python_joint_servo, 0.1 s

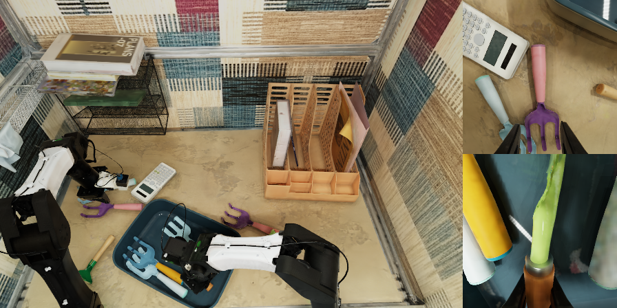R joints 71 107 69 -44 1 23, 126 38 26, 6 14 -99, 73 -68 -5, 22. L joints 12 112 96 -74 12 107, 372 344 107, 4 -20 -98, -100 8 -5, 40. Camera -115 -55 899, 63 -1 -78, -3 -100 -1
right.servo_j([1.233, 1.859, 1.207, -0.763, 0.021, 0.403])
right.gripper.move(0.022)
left.servo_j([0.203, 1.947, 1.668, -1.284, 0.215, 1.867])
left.gripper.move(0.040)

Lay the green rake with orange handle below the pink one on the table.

right.servo_j([1.208, 1.718, 1.354, -1.037, 0.012, 0.370])
right.gripper.move(0.000)
